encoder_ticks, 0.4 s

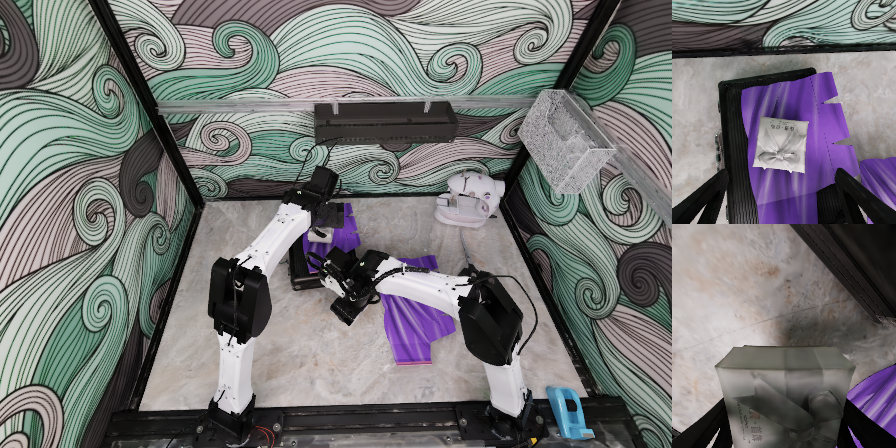R joints 52 118 93 -56 0 4, 265 34 67, 11 12 -99, 75 -67 0, 70. L joints -25 119 112 -50 -12 -19, 493 113 180, 57 -3 -82, -5 -100 1, 92. Camera -116 75 884, 64 -1 -77, -2 -100 -1
2640,3391,3105,1412,2051,2092,70,1766,3405,3322,1476,1911,1835,92

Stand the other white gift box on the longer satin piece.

2626,3353,3117,1361,2050,2085,68,1766,3405,3322,1476,1911,1835,92
